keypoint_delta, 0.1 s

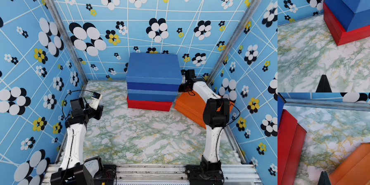R 335 778 673, -7 85 52, 99 2 10, 0. L -229 676 435, 35 59 73, 91 -1 -42, 0. Camera 885, 0 77 63, 100 0 0

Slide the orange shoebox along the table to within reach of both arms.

R495503476510521459510520459 L500500500
